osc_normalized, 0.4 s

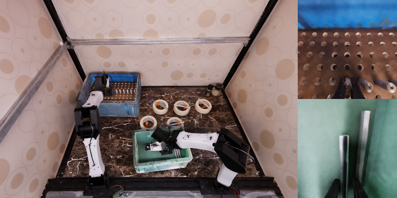R 214 -16 21, 27 14 -95, 95 14 29, 21. L 601 357 113, 72 -1 -70, -2 -100 0, 11. Camera -126 66 886, 64 0 -77, -1 -100 0

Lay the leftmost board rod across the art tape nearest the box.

[-0.051, -0.021, 0.412, -0.021, 0.071, -0.015, 0.56, -0.017, -0.008, 0.206, -0.002, 0.027, -0.007, 1.00]
